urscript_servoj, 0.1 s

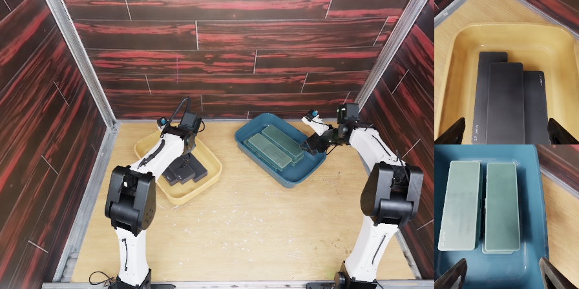R joints -7 115 96 -41 -27 -40, 502 -289 141, 50 39 -77, 64 -77 2, 78. L joints -19 114 94 -46 -32 -51, 471 238 140, 50 40 -77, 62 -78 0, 86. Camera -123 70 896, 63 0 -78, -1 -100 0
servoj([-0.1230, 2.0033, 1.6749, -0.7072, -0.4677, -0.6953]) # right
rq_move(44) # right
servoj([-0.3370, 1.9835, 1.6400, -0.8000, -0.5605, -0.8818]) # left
rq_move(24) # left

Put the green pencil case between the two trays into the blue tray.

servoj([-0.1477, 1.9242, 1.5959, -0.7449, -0.5033, -0.7304]) # right
rq_move(47) # right
rq_move(23) # left
